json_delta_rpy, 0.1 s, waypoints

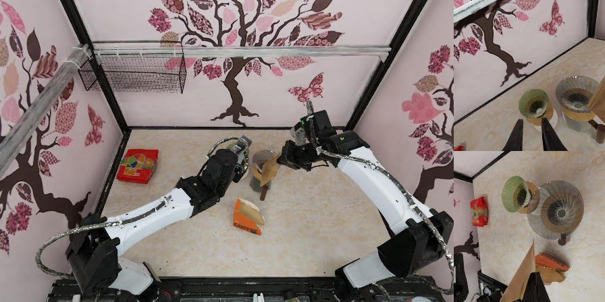R 334 -120 265, 39 49 -78, -5 -84 -55, 1. L 348 26 289, 90 -32 -30, -42 -84 -36, 18. Camera -152 57 885, 65 0 -76, 0 -100 0

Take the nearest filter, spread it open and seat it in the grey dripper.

{"right": {"position": {"x": 21.9, "y": -10.3, "z": -1.3}, "rotation": {"roll": 2.6, "pitch": 2.3, "yaw": -11.1}, "grip": 0.00}, "left": {"position": {"x": -42.3, "y": -41.4, "z": -5.9}, "rotation": {"roll": 0.7, "pitch": 0.5, "yaw": -7.3}, "grip": 0.18}}
